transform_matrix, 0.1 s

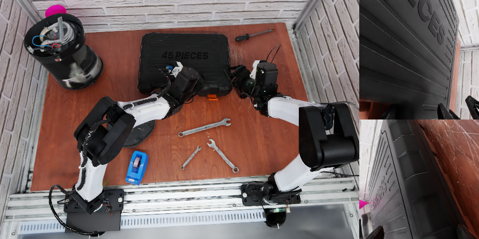R 440 -209 86, 73 42 -54, -32 -49 -81, 74. L 430 -82 85, 67 -50 -54, 22 -57 79, 43. Camera -21 19 856, 35 -2 -94, -4 -100 1
right matrix: 0.607 -0.320 0.728 0.440 -0.763 -0.492 0.420 -0.209 0.224 -0.810 -0.542 0.086; gripper: 0.074
left matrix: 0.707 0.217 0.673 0.430 0.652 -0.568 -0.502 -0.082 0.273 0.794 -0.544 0.085; gripper: 0.043

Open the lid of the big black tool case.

right matrix: 0.661 -0.265 0.702 0.436 -0.723 -0.474 0.502 -0.183 0.200 -0.840 -0.505 0.101; gripper: 0.075
left matrix: 0.733 0.165 0.660 0.421 0.629 -0.534 -0.566 -0.102 0.259 0.830 -0.495 0.105; gripper: 0.042
